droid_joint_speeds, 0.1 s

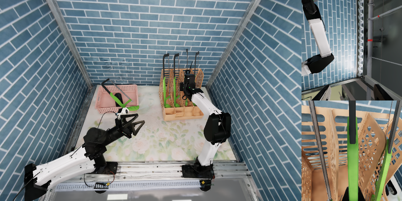R joints 12 107 92 -15 24 -2, 551 -255 240, 85 -22 -47, -12 -96 23, 8. L joints -55 34 27 33 10 -104, 130 70 398, 36 -82 43, -2 46 89, 59. Camera -148 34 882, 63 -2 -78, 3 -100 5

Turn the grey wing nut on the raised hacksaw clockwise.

[0.04, 0.15, -0.04, 0.13, 0.21, 0.00, 1.00, -0.04, -0.02, -0.11, 0.17, -0.11, -0.08, 0.36]
